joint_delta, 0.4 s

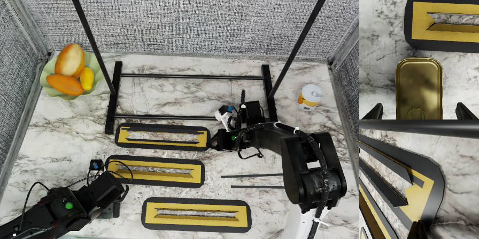R joints 9 114 60 -15 -43 8, 369 -131 15, 15 71 -69, 23 -70 -67, 0. L joints -48 61 34 -48 -17 -46, 169 191 66, 39 2 -92, 0 -100 -2, 79. Camera -42 -30 893, 50 0 -87, 1 -100 0

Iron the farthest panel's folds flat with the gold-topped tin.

R505523492488540502500 L505533454582499500501
